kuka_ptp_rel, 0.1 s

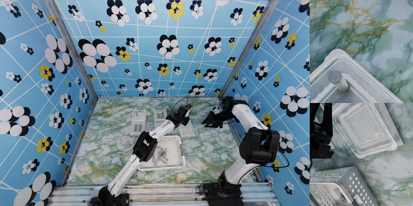R joints -14 101 84 -73 -35 18, 338 -290 164, 14 55 -82, -49 -68 -54, 25. L joints -48 158 140 -20 -1 0, 475 -216 60, 53 -57 -63, -74 -67 -1, 23. Camera -74 84 878, 66 -7 -75, -10 -99 1

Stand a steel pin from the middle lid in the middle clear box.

R: GRIP(24.8)
L: PTP_REL {A1 0.06, A2 -1.93, A3 -1.34, A4 0.71, A5 0.09, A6 -0.03}
L: GRIP(22.8)
